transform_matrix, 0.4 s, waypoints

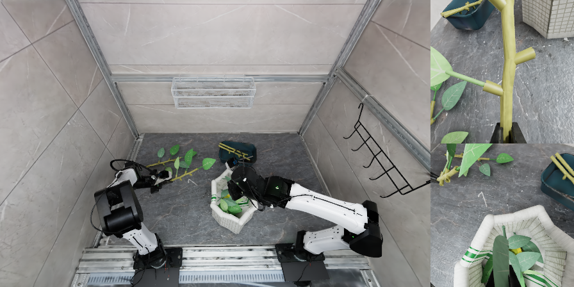R 223 -8 241, 58 40 -71, 49 -87 -9, 7. L 317 284 109, 32 -77 -55, -94 -19 -27, 9. Camera -127 77 902, 65 -3 -76, -4 -100 1
right matrix: 0.650 0.494 0.578 0.223 0.299 -0.865 0.402 -0.008 0.699 -0.088 -0.710 0.241; gripper: 0.007
left matrix: -0.104 -0.943 0.317 0.317 -0.609 -0.191 -0.770 0.284 0.786 -0.273 -0.555 0.109; gripper: 0.009

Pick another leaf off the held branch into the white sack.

right matrix: 0.533 0.583 0.613 0.230 0.572 -0.782 0.247 -0.030 0.624 0.219 -0.751 0.186; gripper: 0.000
left matrix: -0.079 -0.956 0.284 0.309 -0.624 -0.175 -0.762 0.288 0.778 -0.237 -0.582 0.099; gripper: 0.000
